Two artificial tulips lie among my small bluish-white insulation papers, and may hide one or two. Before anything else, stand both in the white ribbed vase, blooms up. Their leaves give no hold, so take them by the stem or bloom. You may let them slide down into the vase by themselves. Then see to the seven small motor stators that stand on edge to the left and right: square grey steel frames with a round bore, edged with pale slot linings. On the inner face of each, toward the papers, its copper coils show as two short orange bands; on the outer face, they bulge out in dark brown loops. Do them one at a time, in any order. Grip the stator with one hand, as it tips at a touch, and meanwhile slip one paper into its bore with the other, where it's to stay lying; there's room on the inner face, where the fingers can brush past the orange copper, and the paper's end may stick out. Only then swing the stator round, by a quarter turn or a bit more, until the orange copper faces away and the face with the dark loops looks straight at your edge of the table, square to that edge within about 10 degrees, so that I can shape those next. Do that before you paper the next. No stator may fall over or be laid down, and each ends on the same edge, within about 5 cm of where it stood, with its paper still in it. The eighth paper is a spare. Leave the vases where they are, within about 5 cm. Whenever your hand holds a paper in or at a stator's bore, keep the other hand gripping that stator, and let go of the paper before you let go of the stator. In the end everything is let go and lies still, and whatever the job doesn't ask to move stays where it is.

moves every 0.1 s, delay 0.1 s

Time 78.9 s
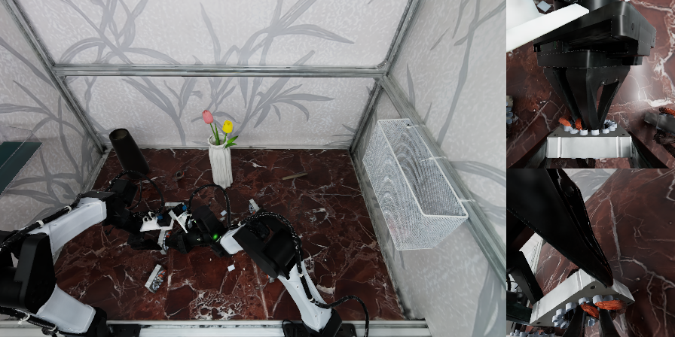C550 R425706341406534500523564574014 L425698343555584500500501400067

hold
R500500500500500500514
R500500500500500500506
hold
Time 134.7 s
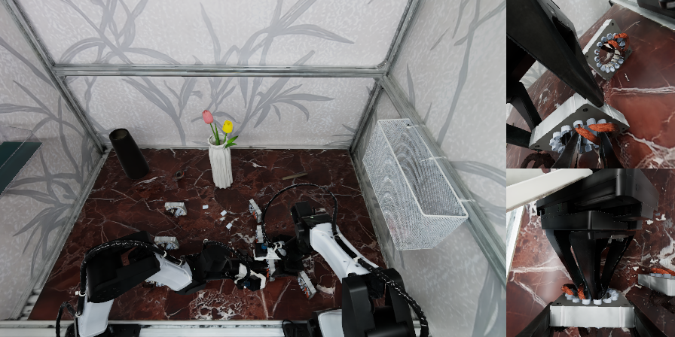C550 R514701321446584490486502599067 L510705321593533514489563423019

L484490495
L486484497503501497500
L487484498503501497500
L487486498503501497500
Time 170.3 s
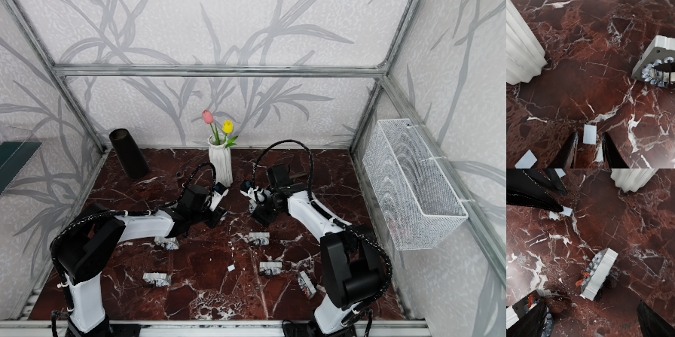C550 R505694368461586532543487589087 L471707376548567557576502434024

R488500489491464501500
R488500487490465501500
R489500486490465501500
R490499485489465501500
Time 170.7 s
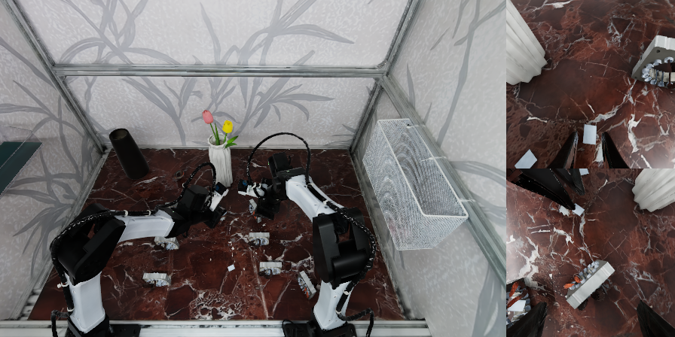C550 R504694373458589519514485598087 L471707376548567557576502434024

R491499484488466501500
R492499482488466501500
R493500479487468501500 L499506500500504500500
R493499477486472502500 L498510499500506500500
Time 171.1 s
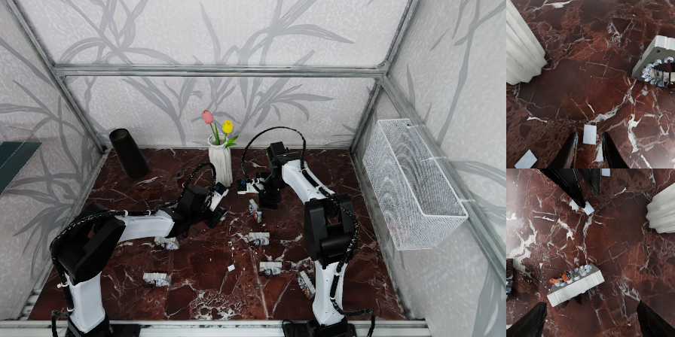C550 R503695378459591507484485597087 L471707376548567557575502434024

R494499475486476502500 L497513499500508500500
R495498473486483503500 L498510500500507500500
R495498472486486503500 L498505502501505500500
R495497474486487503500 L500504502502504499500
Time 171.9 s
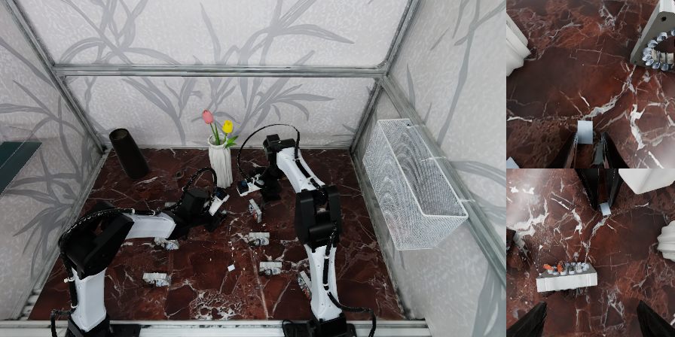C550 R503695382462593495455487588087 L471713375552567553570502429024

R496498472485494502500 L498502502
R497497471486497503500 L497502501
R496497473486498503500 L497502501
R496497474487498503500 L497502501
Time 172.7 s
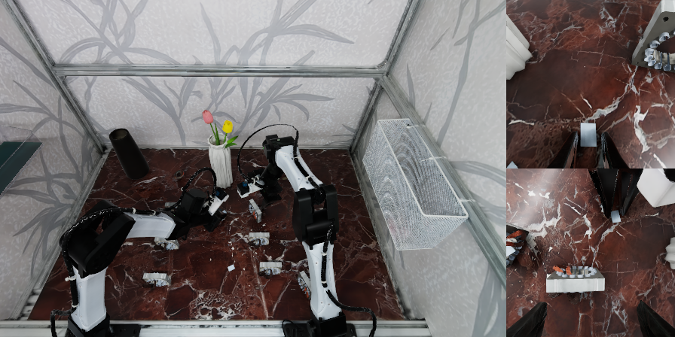C550 R502695379462591488451491586087 L471713376553566553570502428024

R501499487493500500500 L499502499
R502500491495500500500 L499502499
R501500495 L499502499
R501501498 L499502499
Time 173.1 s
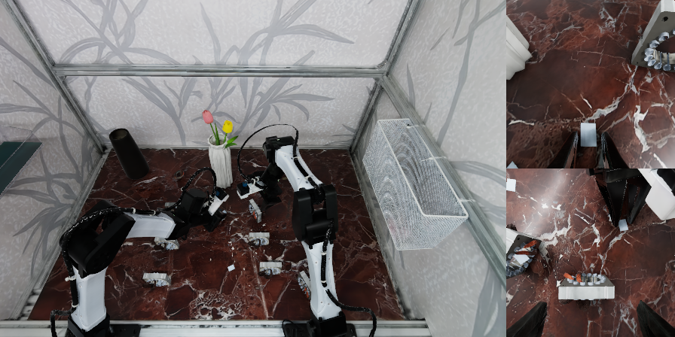C550 R502694375460590481451496587087 L471713376553566553569502428024

L499502499
L499502499
L499502499
R499509500499500499500 L500502499499500500495
R499516498498500498500 L500501499499500500495
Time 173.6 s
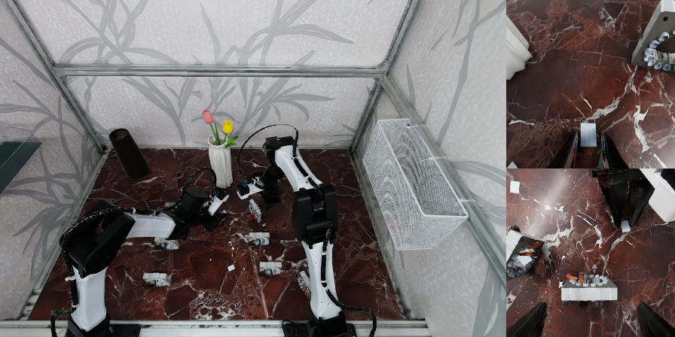C550 R502694375460590481451497587087 L471713376553566553569502428024

R499521498497500498500 L501501499499500500495
R500519498497500498500 L501501498499500500495
R500518498 L501501498499500500495
R500516499 L501501498499500500495
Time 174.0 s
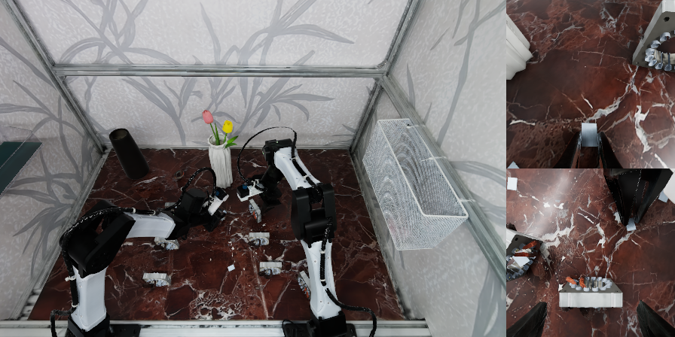C550 R502698374461589478451499587087 L471713376553566553570502428017

R500515499 L501501498499500500495
R499515499500500498500 L501501498499500500495
R499515499 L501501498499500500495
R500516499499500498500 L501501498499500500495
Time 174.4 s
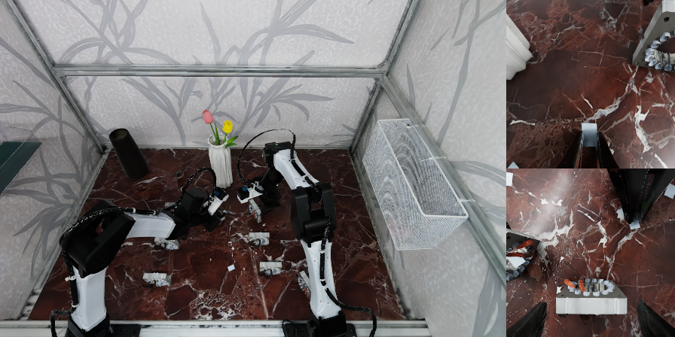C550 R502702374461589478450500587087 L471713376553566554570502428014

R500516499 L500501499499500500509
R500513499
R500509498
R501507498
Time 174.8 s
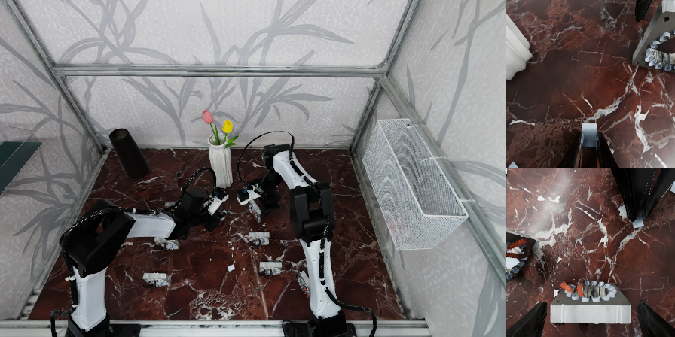C550 R502704375461589477450500587087 L471713376553566553570502428014

R501506498
R501506498
R501505498
R501505498
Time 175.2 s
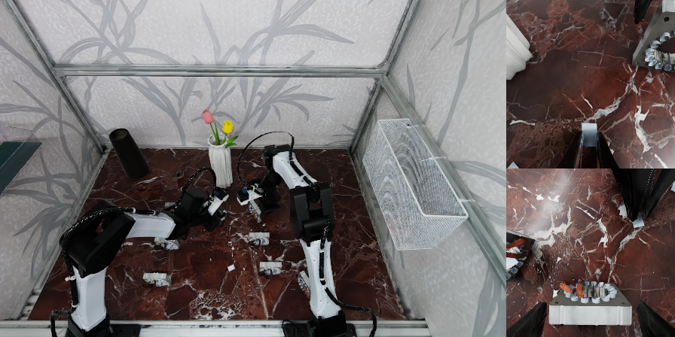C550 R502705374461589477450501587087 L471713376553566553570502428014

R501503499
hold
hold
hold
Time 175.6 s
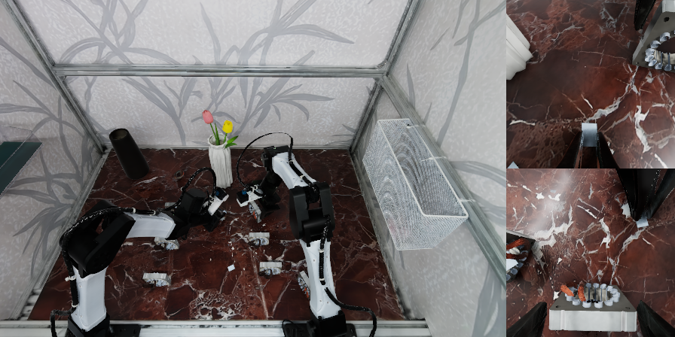C550 R502706374462590477450501587087 L471713376553566553570502428014

hold
hold
hold
R499500500500500500492 L500486499
R500500500500500500492 L501471499
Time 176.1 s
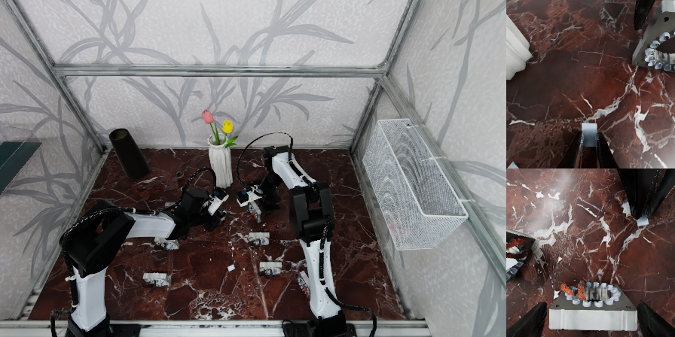C550 R502706374463590477450502587085 L471713376553566553569502428014

R500500500500500500484 L500467499
R500500500500500500484 L507461499499499491500
R500500500500500500484 L516454502501497482500
R500500499499500500484 L525453503502496474500
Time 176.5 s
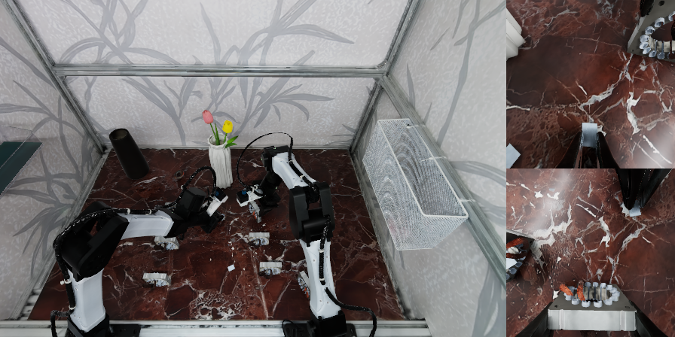C550 R502706374463590477450501587067 L470713372552572546570495429014

R500500499499500500492 L528453503503495470500
R500499499499500500492 L530454503503494467500
R500500499499500500492 L533453504504494465500
R500494499 L534451506505494464500
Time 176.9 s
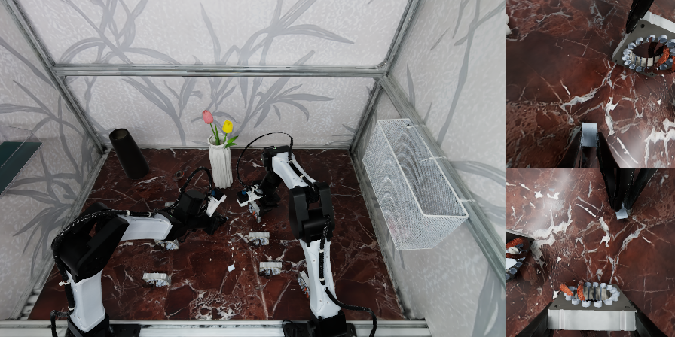C550 R502706374463590477450501587067 L474711368563564543572473436014

R500488499 L534453505505495464500
R500483499 L532458504504495464500
R500479499 L530462503504495466500
R499479499 L524462505506496472500
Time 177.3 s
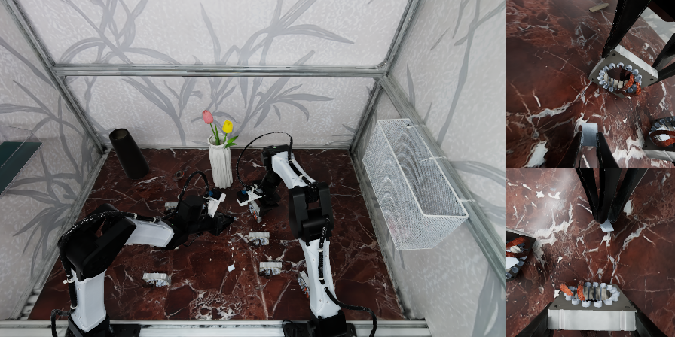C550 R503705374464590476450504587067 L482709366575550544566450444014

R498481499 L522460509509496477500
R498485499 L519460512510497480500
R497486500 L518464512511497483500
R497486501502501503490 L517467512510498485500
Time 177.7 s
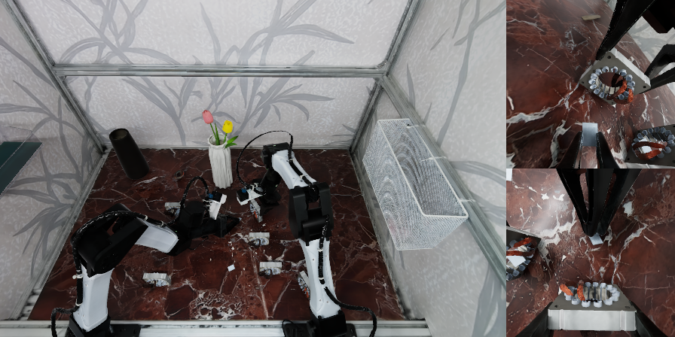C550 R503704374465590475450504587067 L485708366579542545561441448014

R497486501502501503490 L517466513511498485500
R497487501502501503490 L518463515512498485500
R497487501502500503490 L518462516512498485500
R497488501502500503490 L515460515513498487500
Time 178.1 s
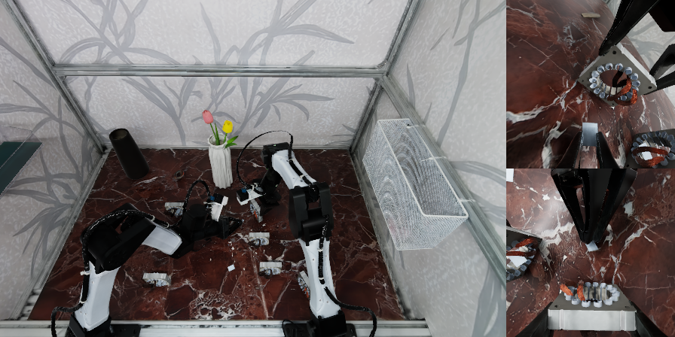C550 R503703374465590475451505587067 L488710365581539544558436450014

R497489501502500503490 L512460514513498489500
R497491501502500502490 L510461513513498490500
R498492501 L509462513513498491500
R499492501 L509462513514498491500
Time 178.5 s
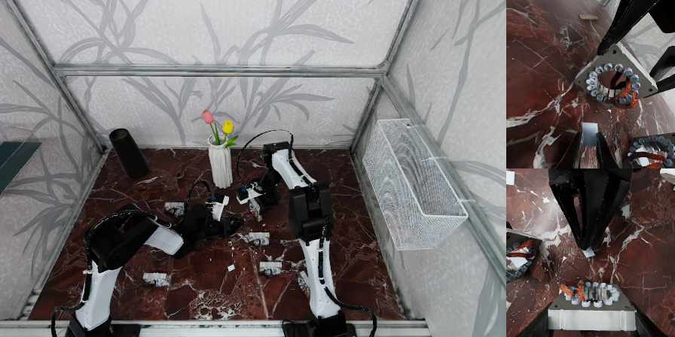C550 R502702374464590475451504587067 L489710366581538544557434451014

R499494501 L508462514514498491500
R499497500 L508464512513498491500
L505470509511499493500
L503477506508499494500
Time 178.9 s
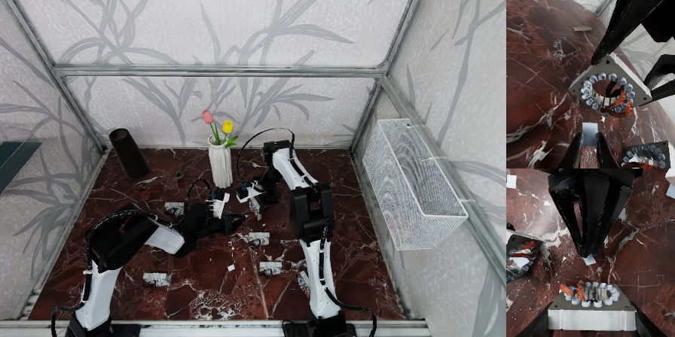C550 R502700374463590477451502587067 L491705368582531548555435447014

R500502500 L502484504506500496500
R500502500 L501488502504500497500
R500502500 L501492501
R500502500 L500496500
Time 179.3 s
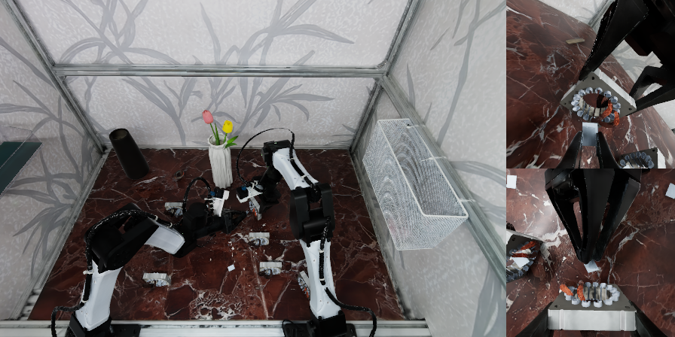C550 R502700374463590477451502587067 L491701369583525549552436444014

R500502500 L500498500
R500502500
R500502500
R500502500
L503500502
L506501504
L508502506
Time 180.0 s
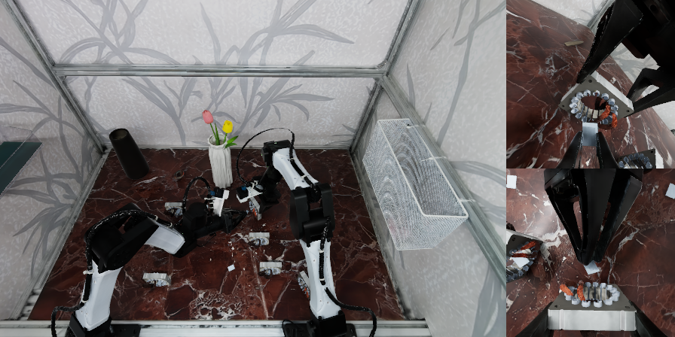C550 R502700374463590477451502587067 L492700369584524549552436443014

L510507505
R500502500 L506514502498500502500
L503520499496499504500
R501502500 L499524498495499504500
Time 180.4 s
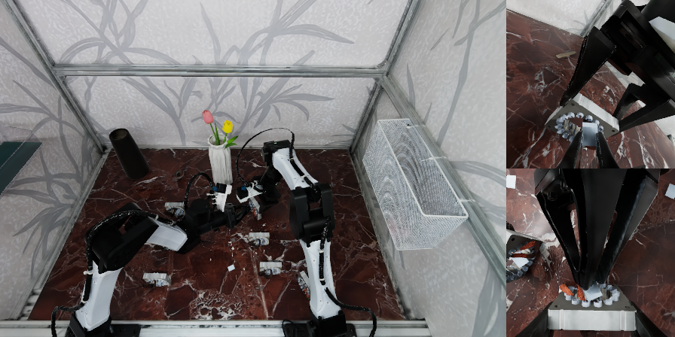C550 R502700374463590477451502587067 L495695371584519550550436441014

L499525498495499504500
L498525498495500504500
L498525498495500504500
L502521500496500504500
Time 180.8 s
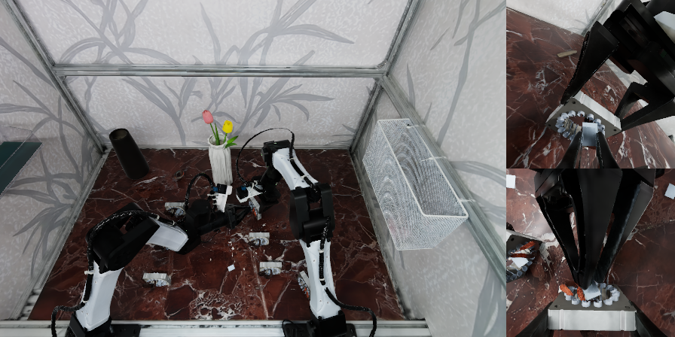C550 R502700374463590477451502587067 L495698371584522550551436442014

L506512503497500503500
L509504505
L507500504
L506502503
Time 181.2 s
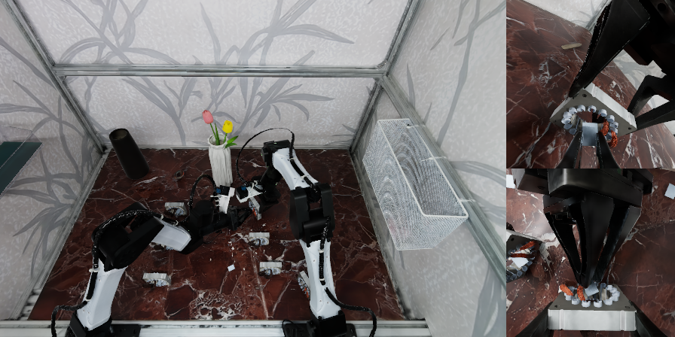C550 R502700374463590477451502587067 L497700372584524550552436443014

L505505503
L507505504
L507504504
L505503503
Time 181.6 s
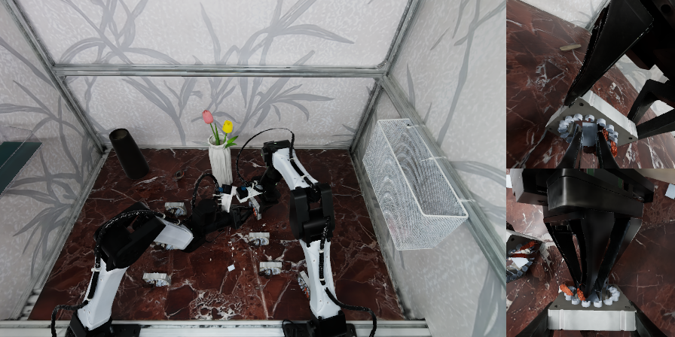C550 R502700374463590477451502587067 L499700373583524550552436443014

L502503501
L501502500
L501502500
L501502500
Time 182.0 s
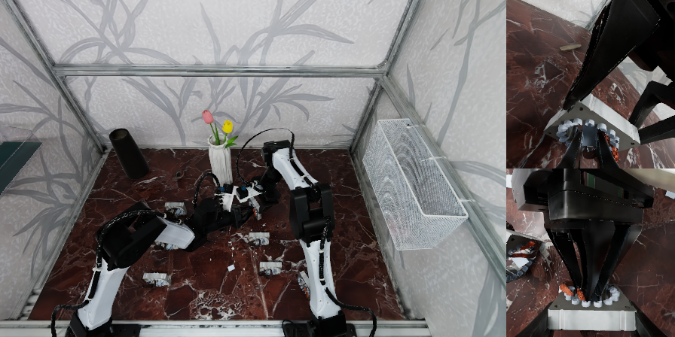C550 R502700374463590477451502587067 L499701373583525549552436443014

L501502500
hold
hold
hold
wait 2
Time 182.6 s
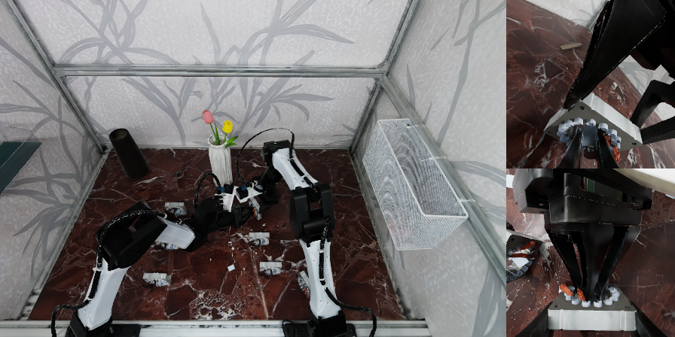C550 R502700374463590477451502587067 L499701373583525549553436444014

hold
L500500500500500499514
L500499500500500499506
hold
L501497500
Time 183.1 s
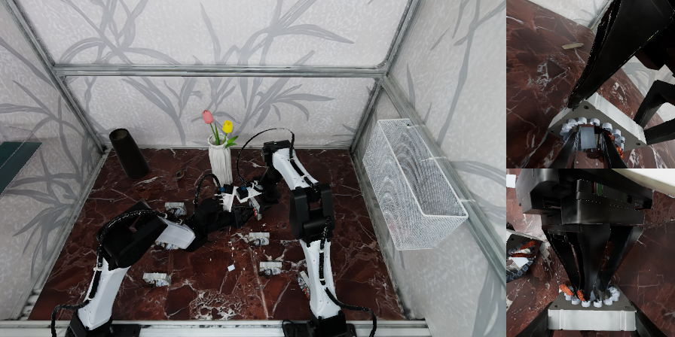C550 R502700374463590477451502587067 L499702374583526550553436444022

L494497495
L489497492
L487497491
L486493490
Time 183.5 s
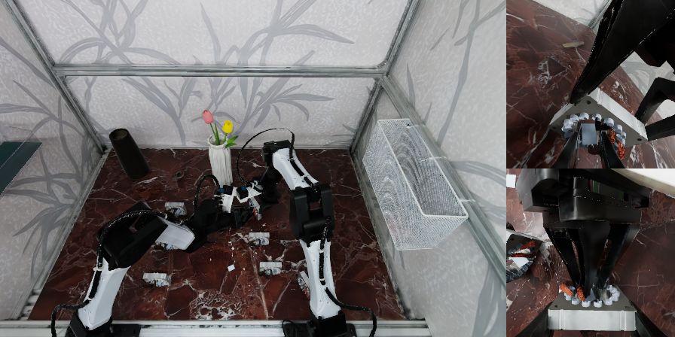C550 R502700374463590477451502587067 L498704372582528549554436445020

L488485492502501498500
L488479494503500497500
L488475496504500497500
L488474497505500496500
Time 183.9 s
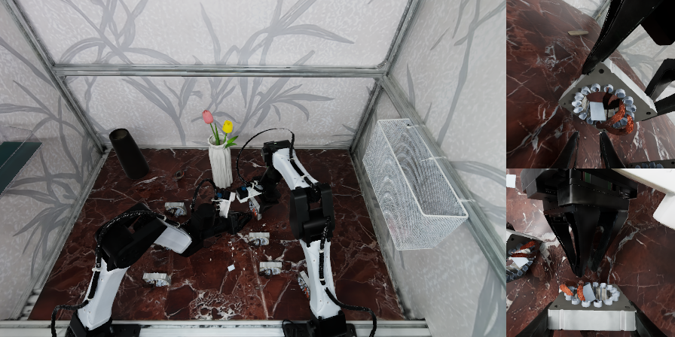C550 R502700374463590477451502587067 L496706369582530548555436446020

L488476497504500497500
L487479496504500497500
L490480497504500497500
L492480498504501497500
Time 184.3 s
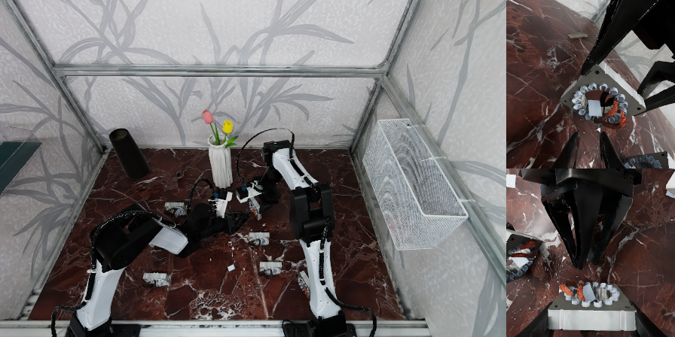C550 R502700374463590477451502587067 L493704368582529549555436446020

L495481499504501497500
L495481499504500497500
L495481500504500498500
L495482499504500498500
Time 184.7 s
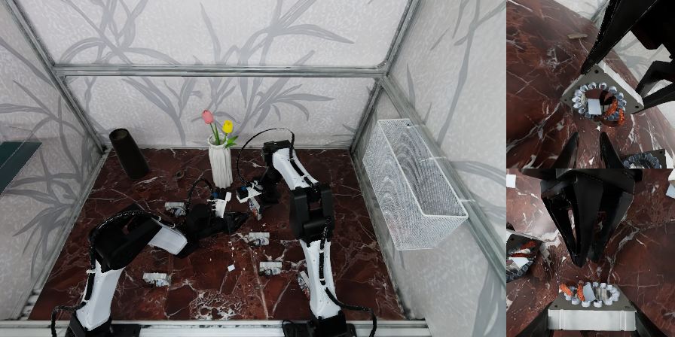C550 R502700374463590477451502587067 L493704368583528549554435446020

L496483501504500498500
L497490501503500499500
L499498500
L499503498
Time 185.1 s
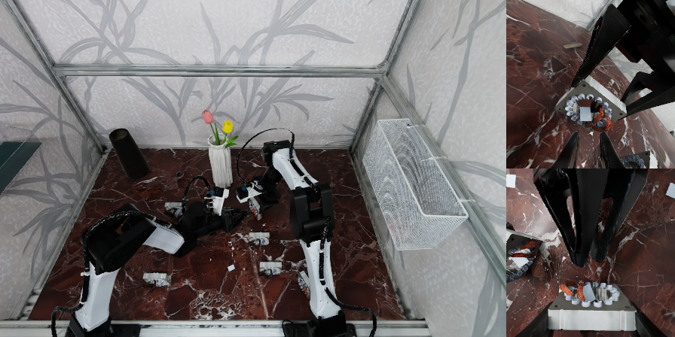C550 R502700374463590477451502587067 L492699369583525550552436444020

L500503499
L500502499
hold
hold
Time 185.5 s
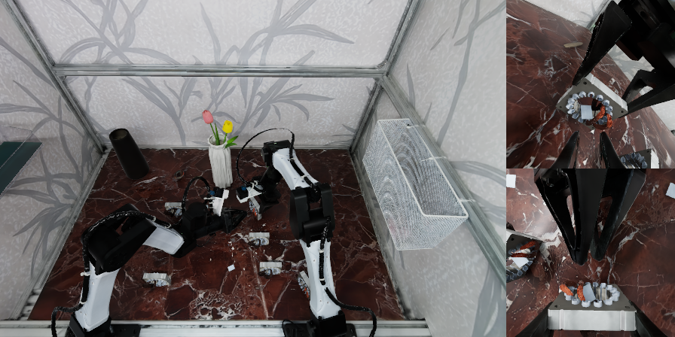C550 R502700374463590477451502587067 L491699368583525550553436444020

L492499488501502504504
L484498475503505508500
L484497475503505508500
R500500500500508500490 L489500473506507512500
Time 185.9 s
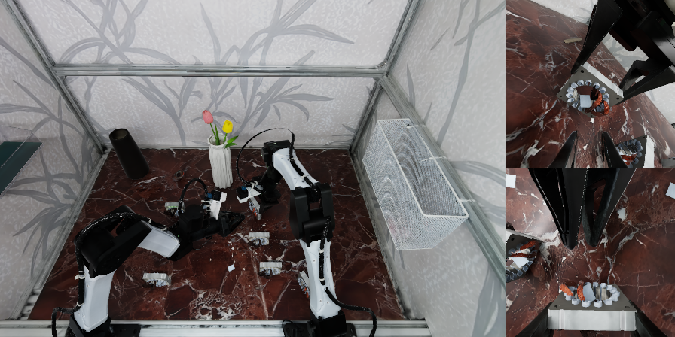C550 R502700374463590477451502587067 L488698362584527548554440440024

R500500500500516500490 L493509471507509516500
R499499500501523501490 L494519463507511521500
R497487505505527502490 L495521460507512523500
R496481510507529502490 L497522458507512524500
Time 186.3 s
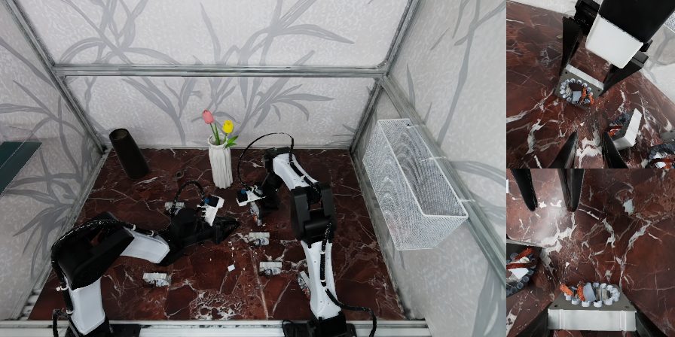C550 R503705370462590478465508593067 L485697354584534543555454430024

R495481513507529502490 L495523459508512525500
R494481515508530502490 L492525460508511526500
R495481515508530503490 L490527460508510527500
R496481516509530502490 L489527460507510527500
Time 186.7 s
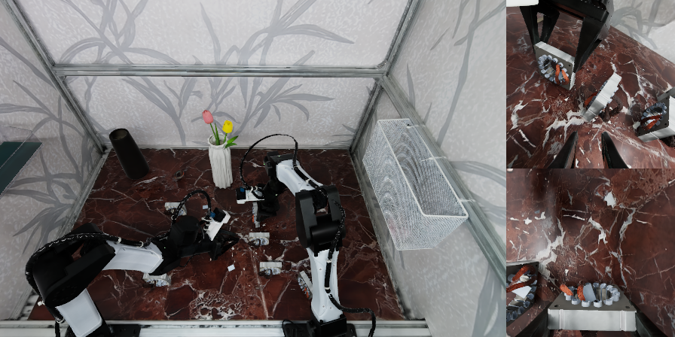C550 R503705369458590488492510599067 L485699341581545537552474418024

R496481517509530502490 L488528460507510527500
R495482517510529501490 L486527463507509527500
R495482517510526501490 L485527467506507525500
R495482518510522501490 L485526473505505522500
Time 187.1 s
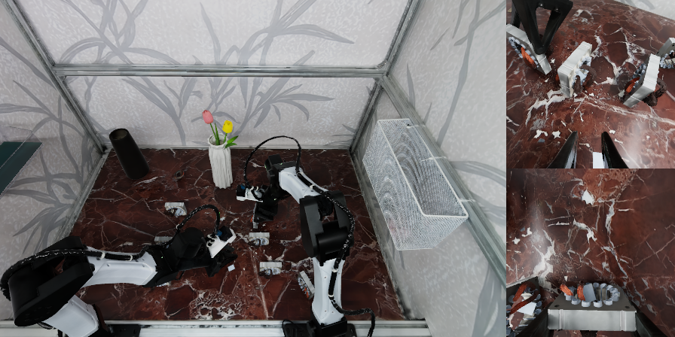C550 R502705368458591499519510598067 L484701329575557533544493410024

R496482519510524501490 L486523484502502517500
R497482519510526501490 L487520493500500512500
R497482519511528501490 L489516498499498509500
R498482519510530501490 L492513498499498507500
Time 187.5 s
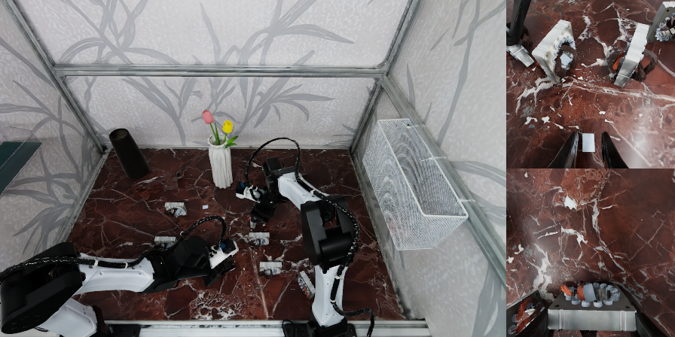C550 R501705368460592507539510591067 L483704326571563532541501409024

R498482519511531500490 L493511498498498506500
R499482519510532500490 L494510498498499505500
R500482520511532500490 L495509497498499504500
R500482520511532501490 L497506498499499503500
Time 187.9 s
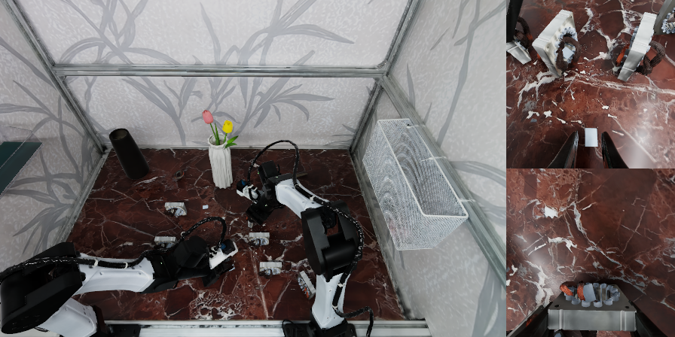C550 R500705368465592516559509580067 L481705325569565533542501409024

R501483520511532501490 L499504498
R501482520511533500490 L500503499
R502482520511533500490
R503482519511533500490
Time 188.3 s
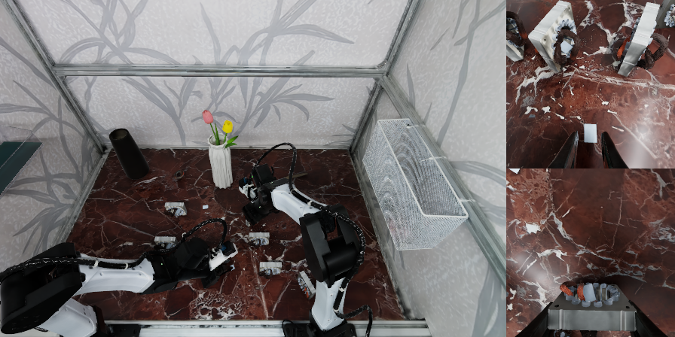C550 R499705368475593526581506559067 L481706325567567533542502409024

R504482519511534501490
R504482518510534501490
R504482517511534501490
R504483517511533500490
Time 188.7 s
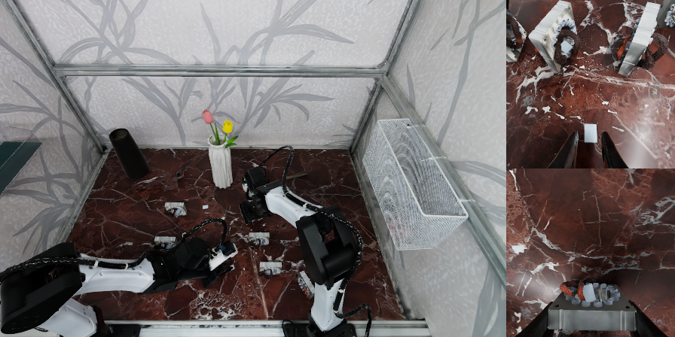C550 R499705369484594532594504534067 L481706325567567533542502409024

R503483518511533500490
R502482519511533500490
R502482520511526500490
R500482522511518501490
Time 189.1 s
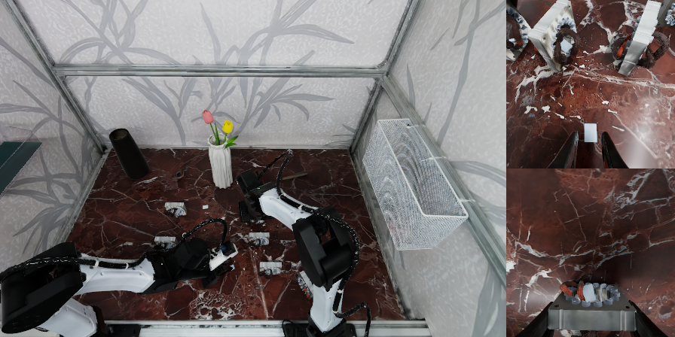C550 R500705367494594533599502512067 L481707325567567533542502409024

R499482524512511501490
R498482524513507501490
R497482525513505500490
R497482525513504500490
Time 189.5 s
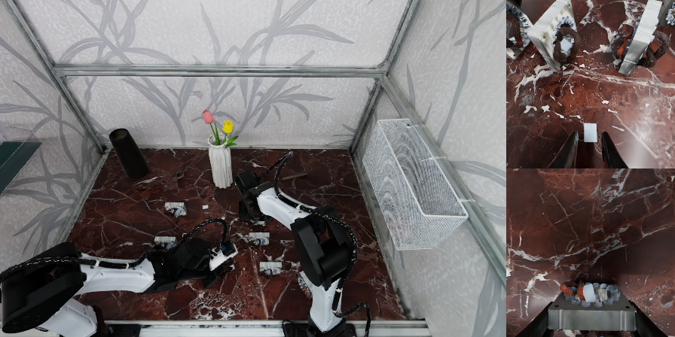C550 R500705367498594533600501502067 L481707325567567533542502409024

R496486524512503501490
R495492520511502502490
R495498515508501502490
R496503510506500501490
